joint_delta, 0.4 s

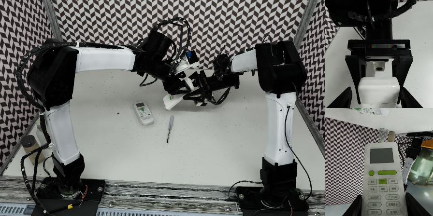R joints 15 116 79 -40 -80 89, 332 -40 162, -23 96 -17, -94 -26 -22, 54. L joints -41 95 74 -19 17 32, 328 -42 200, 35 -70 -63, -94 -26 -23, 65. Camera -393 4 707, 75 4 -66, 5 -100 0

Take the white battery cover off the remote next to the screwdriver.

R499500500504500501458 L499500501496498502479
